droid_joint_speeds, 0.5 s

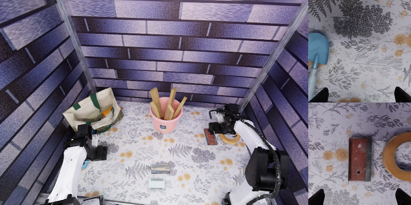R joints -6 95 76 -48 -3 -7, 388 -340 132, 40 0 -92, 0 -100 0, 92. L joints 11 68 56 -65 2 7, 226 345 134, 24 2 -97, 9 -100 0, 88. Camera -115 51 885, 70 -1 -71, -1 -100 1

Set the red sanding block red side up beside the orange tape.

done
